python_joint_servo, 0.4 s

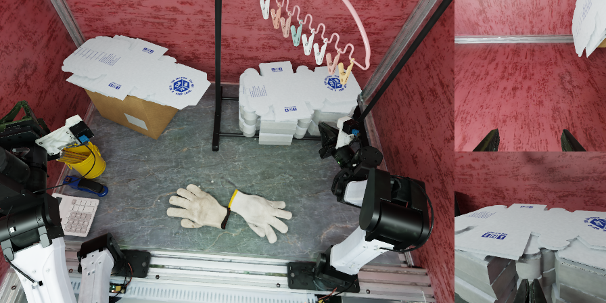R joints -16 99 29 73 -42 3, 416 -300 178, 89 45 0, 45 -89 0, 0. L joints 28 33 53 -20 6 90, 229 403 411, 93 37 1, 0 1 -100, 54. Camera -88 -23 853, 50 2 -86, 6 -100 1
right.servo_j([-0.273, 1.734, 0.506, 1.271, -0.731, 0.059])
right.gripper.move(0.000)
left.servo_j([0.493, 0.578, 0.932, -0.345, 0.102, 1.573])
left.gripper.move(0.054)

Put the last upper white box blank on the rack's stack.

right.servo_j([-0.241, 1.765, 0.567, 1.226, -0.680, 0.051])
